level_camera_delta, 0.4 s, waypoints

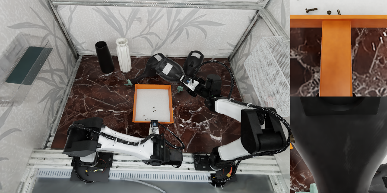R 238 696 531, -47 40 79, 52 -60 61, 44. L 40 749 218, 1 79 61, 100 1 -2, 28. Camera 832, 0 85 53, 100 0 0

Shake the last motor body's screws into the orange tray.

R412431480532472482456 L499500500500501500472
